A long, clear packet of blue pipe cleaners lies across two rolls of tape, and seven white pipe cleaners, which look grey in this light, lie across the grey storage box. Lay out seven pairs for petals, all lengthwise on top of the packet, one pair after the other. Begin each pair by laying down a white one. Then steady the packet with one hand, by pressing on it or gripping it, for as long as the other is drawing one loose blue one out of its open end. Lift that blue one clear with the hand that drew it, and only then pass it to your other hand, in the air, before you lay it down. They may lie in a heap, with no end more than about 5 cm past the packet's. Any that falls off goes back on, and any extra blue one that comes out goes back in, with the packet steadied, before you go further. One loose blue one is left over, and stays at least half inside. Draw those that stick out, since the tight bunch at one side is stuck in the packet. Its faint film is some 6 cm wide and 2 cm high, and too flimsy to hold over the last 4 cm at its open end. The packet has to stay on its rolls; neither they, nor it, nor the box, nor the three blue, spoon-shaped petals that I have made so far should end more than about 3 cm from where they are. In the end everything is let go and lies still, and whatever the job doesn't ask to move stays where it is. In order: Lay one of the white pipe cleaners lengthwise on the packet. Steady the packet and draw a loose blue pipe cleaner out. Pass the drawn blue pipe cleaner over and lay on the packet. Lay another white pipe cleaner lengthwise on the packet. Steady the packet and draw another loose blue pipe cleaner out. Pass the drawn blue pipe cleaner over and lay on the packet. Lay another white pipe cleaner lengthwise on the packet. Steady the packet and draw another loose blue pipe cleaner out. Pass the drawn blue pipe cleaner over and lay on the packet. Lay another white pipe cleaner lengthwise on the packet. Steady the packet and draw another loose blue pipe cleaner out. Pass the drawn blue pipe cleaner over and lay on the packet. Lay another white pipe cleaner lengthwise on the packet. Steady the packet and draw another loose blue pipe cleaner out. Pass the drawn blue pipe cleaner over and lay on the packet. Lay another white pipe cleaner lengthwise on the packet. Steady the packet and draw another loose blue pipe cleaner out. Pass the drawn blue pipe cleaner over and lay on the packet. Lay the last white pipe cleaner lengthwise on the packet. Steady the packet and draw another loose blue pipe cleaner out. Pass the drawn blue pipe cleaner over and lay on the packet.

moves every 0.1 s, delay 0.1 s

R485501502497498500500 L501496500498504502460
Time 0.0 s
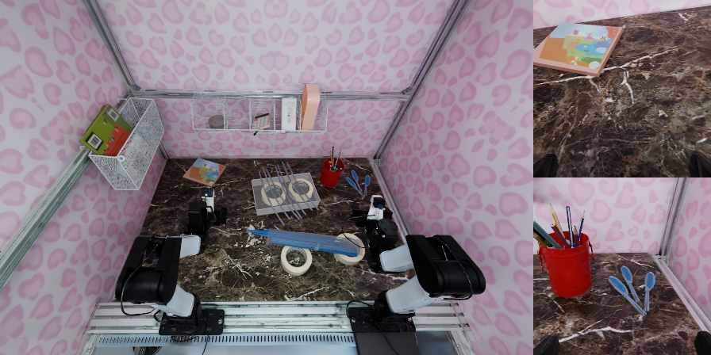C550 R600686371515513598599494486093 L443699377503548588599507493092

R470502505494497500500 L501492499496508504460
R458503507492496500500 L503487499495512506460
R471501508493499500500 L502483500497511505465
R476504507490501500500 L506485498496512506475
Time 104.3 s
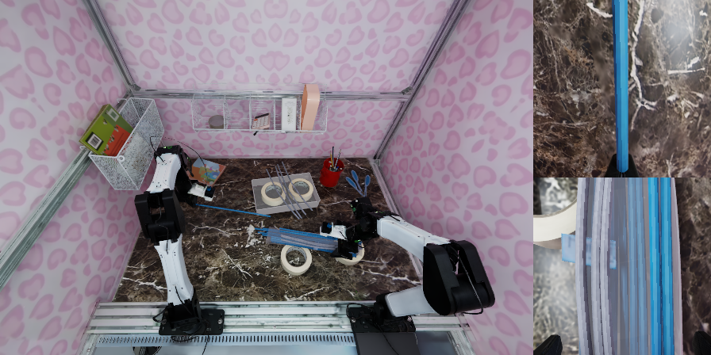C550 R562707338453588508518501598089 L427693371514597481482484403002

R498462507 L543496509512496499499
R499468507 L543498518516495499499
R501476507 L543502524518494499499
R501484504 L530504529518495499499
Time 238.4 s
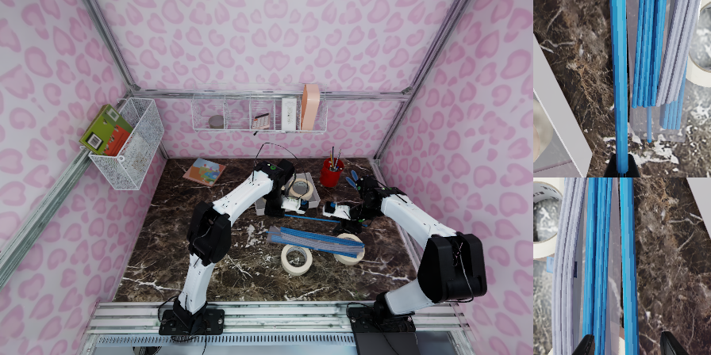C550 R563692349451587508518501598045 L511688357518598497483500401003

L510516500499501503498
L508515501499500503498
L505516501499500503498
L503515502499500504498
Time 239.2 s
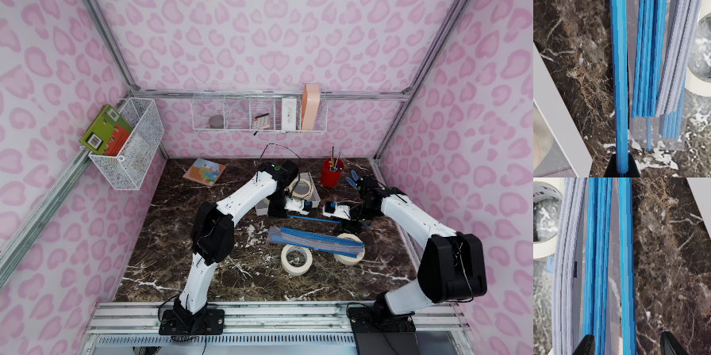C550 R563692349451587508518501598045 L513689357517598496483499401003

L502509502
L501502502
L501498503
L501497502
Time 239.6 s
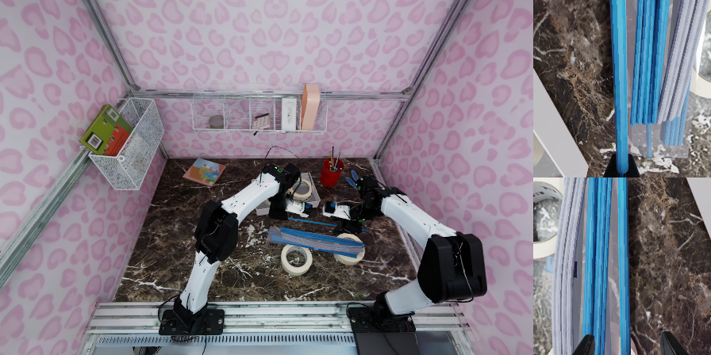C550 R563692349451587508518501598045 L514692357514599495482498402003

L501497501
L500497501
L500498500
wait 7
R500500500500500500460
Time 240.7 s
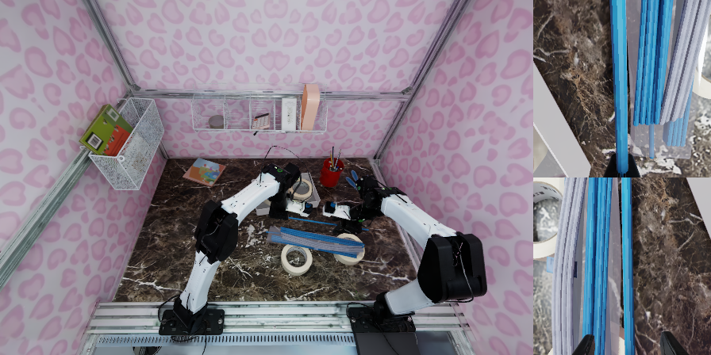C550 R563692349451587508518501598045 L514692357515599496482498402003

R500500500500500500460
R500500500500500500478
hold
hold
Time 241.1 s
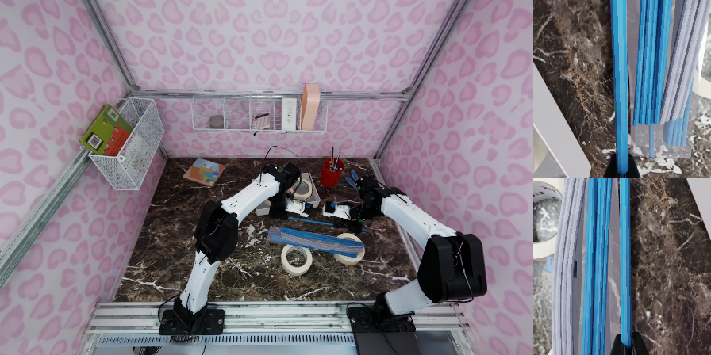C550 R563692349451587508518501598004 L514692357515599496482498402003

hold
L500499500501500500516
L500499500501500500516
L500499500500499500512
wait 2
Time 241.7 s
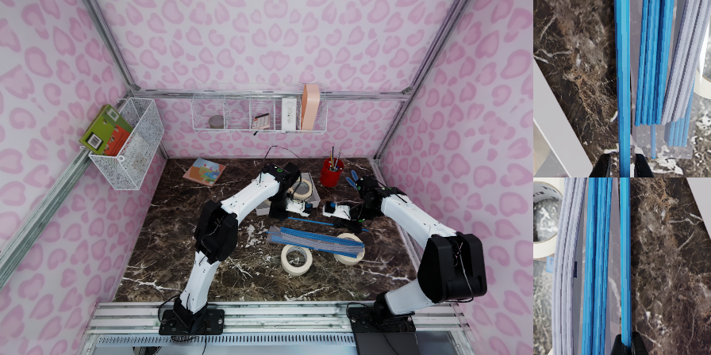C550 R563692349451587508518501598004 L514692358515599496482499402017

hold
R500501497 L484501501
R499502494 L469502502
R498503491 L457502504
R499503491 L467500508
R499504488 L469503506
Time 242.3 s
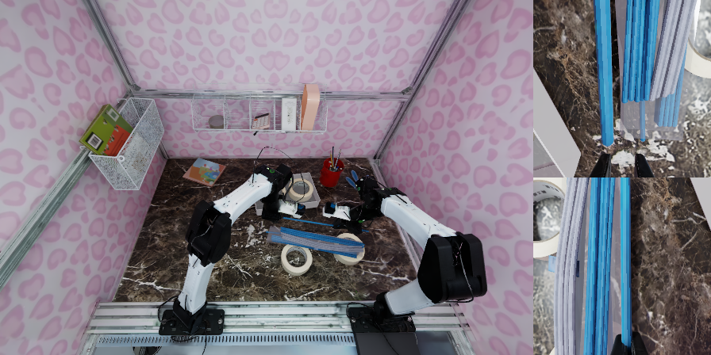C550 R563693348451587507517502599004 L505692356514599495484497401017

R498503487 L469507502502503499500
R497504483 L462511497501504500500
R497503488 L472506501502503499500
R497504490 L474505504502503499500
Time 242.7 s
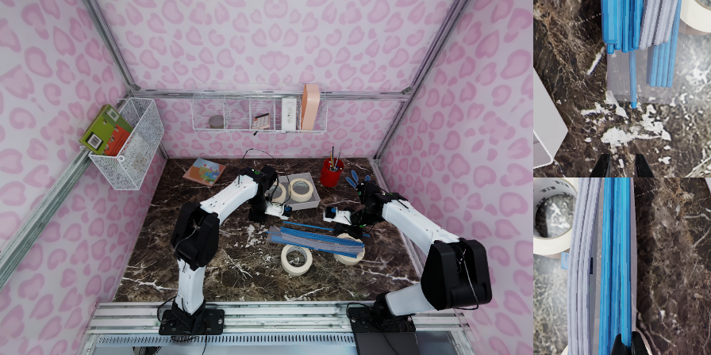C550 R563694343451587507517502598004 L492694355513599495485497401017

R497506492 L477507502502503499500
R497507491 L475509499501503499500
R497505492 L477508499
R497504494 L481505501
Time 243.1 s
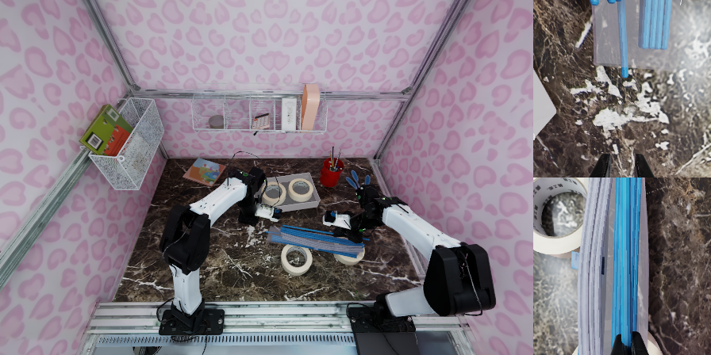C550 R562695341451587507517502598004 L486696354513599495484498401017

R498503495 L486505501
R498503495 L490504501
R499505496 L494504502
R499508496 L497503502
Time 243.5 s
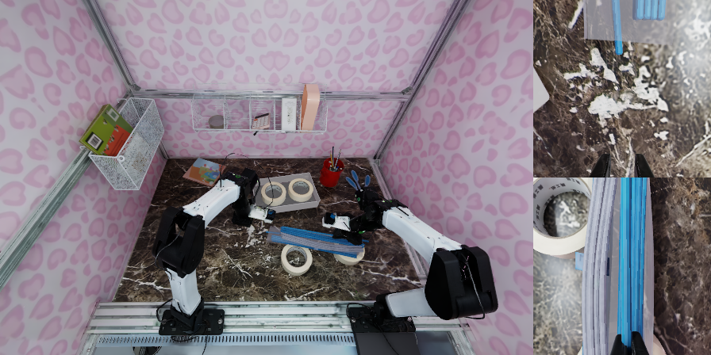C550 R562696340451587507517502598004 L481696354514599497483499401017

R499510496 L498503501
R499510497 L498502500
R499509498 L498502500
R499506499 L499502500
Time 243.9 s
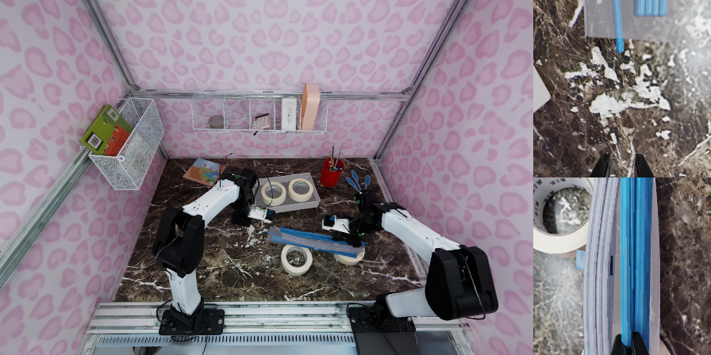C550 R562699339451587507518502598004 L481697354514599497482499402017

R499504499
R499503499
R499503498
R499503497
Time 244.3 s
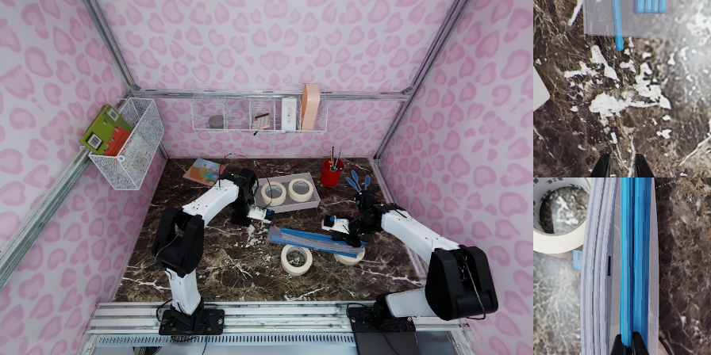C550 R562699339451587508518501598004 L481697354514599497481499402017

R500502498
hold
hold
hold
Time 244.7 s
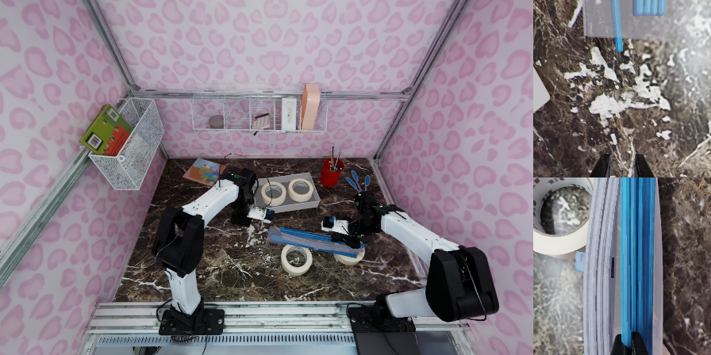C550 R561700339451587508518501598004 L481697354515599497481499402017

hold
hold
hold
hold
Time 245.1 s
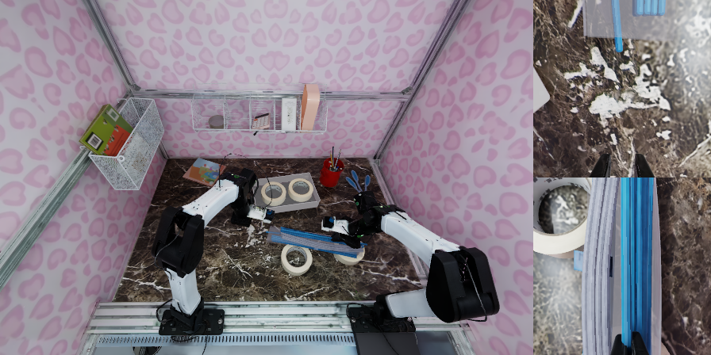C550 R562700339451587508518501598004 L481697354515599497481499402017

hold
R500501499500500500514
R500501499500500500510
R500500500500500500507
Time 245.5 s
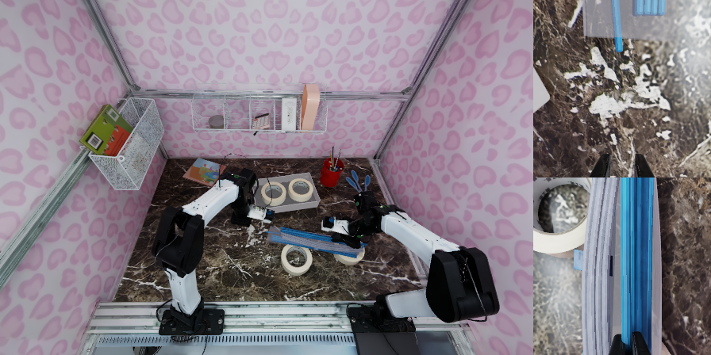C550 R562700339451587508518501598010 L481697354515599497481499402017

hold
hold
hold
hold
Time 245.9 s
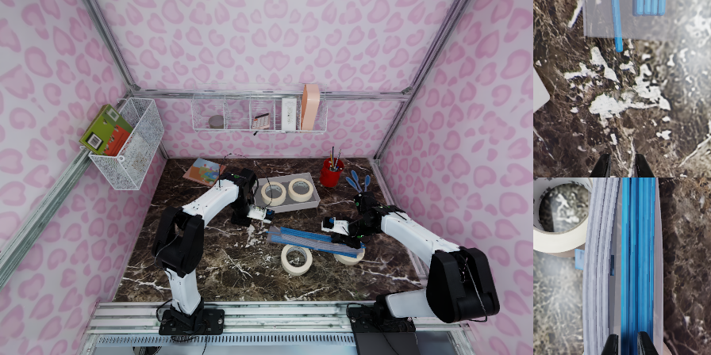C550 R562700339451587508518501598014 L481697354515599497481499402017

R500487501
R501475501
R503464500
R506460499
R510463494498500500527
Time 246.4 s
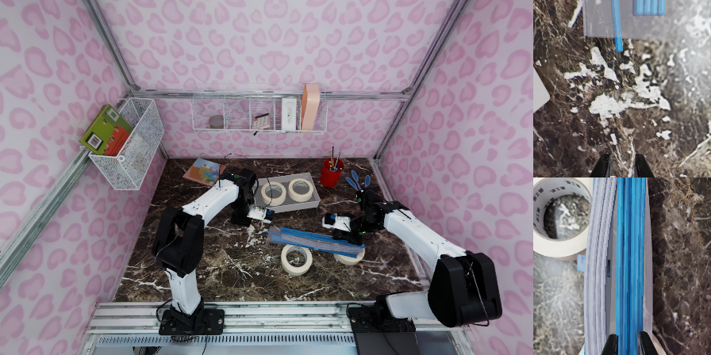C550 R562693340451587510518499598014 L481697354515599497481499402017

R513465491497500500527
R511477491497499500514
R506487491497498501500
R502495492497498501500
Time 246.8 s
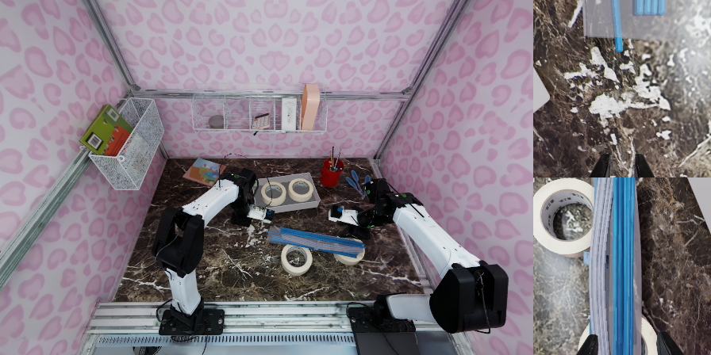C550 R565683339452587511519499598040 L481697354515599497481499402017

R500497495
R500496498
R500496500
R500496501
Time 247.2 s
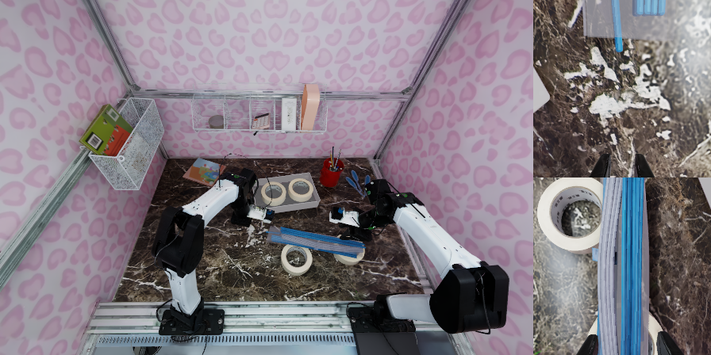C550 R565683338452587508518501598040 L481697354515599497481499402017

R499497501
R498499500
hold
hold
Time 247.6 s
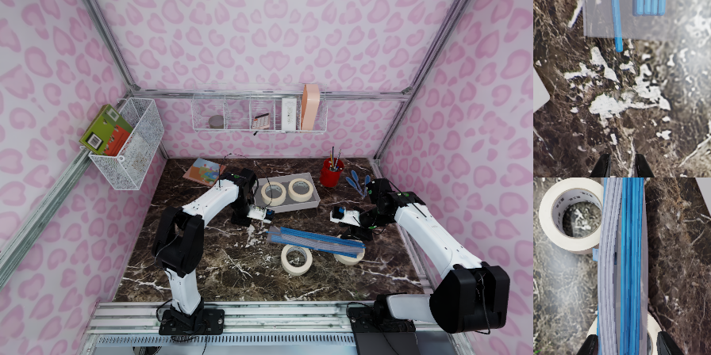C550 R565682338451587509518500598040 L481697354515599497481499402017

hold
hold
hold
hold
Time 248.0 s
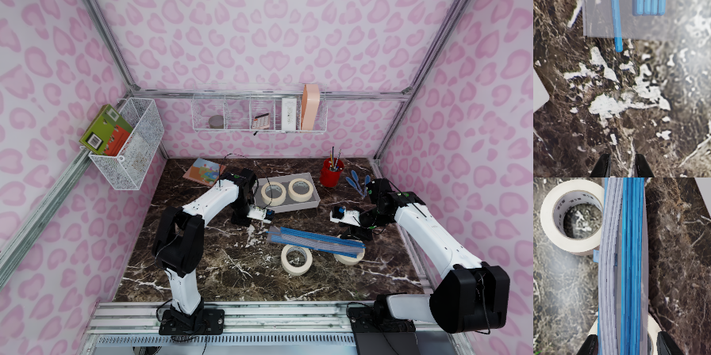C550 R565682338451587509518500598040 L481697354515599496481499402017

hold
hold
hold
hold
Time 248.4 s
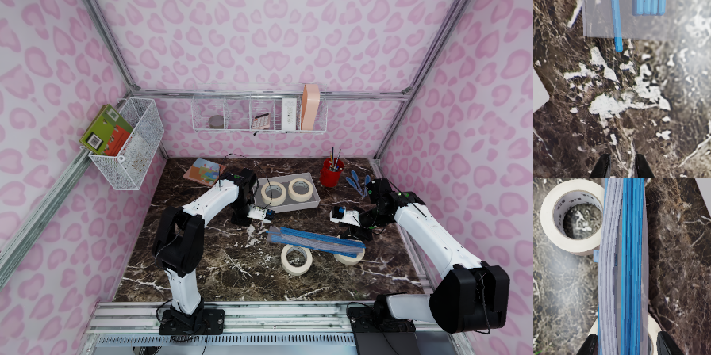C550 R565682338451587508518501598040 L481697354515599496481499402017

hold
hold
hold
hold
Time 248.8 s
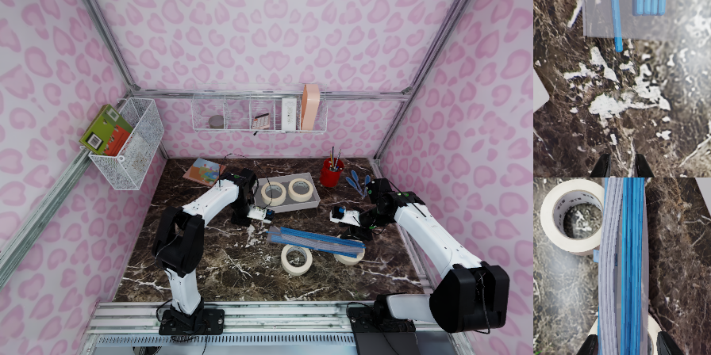C550 R565682338451587508518501598040 L481697354515599496481499402017

hold
hold
hold
hold
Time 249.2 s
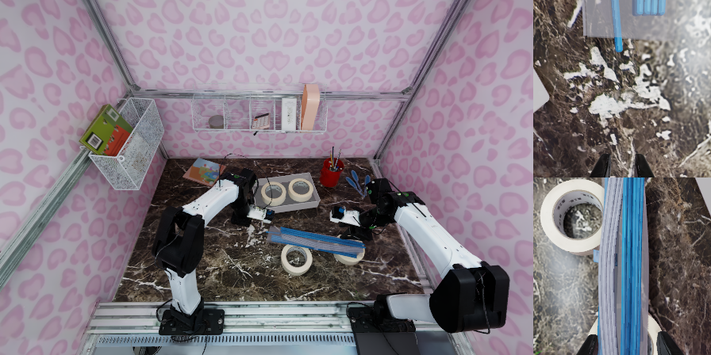C550 R565682338451587508518501598040 L481697354515599496481499402017

done
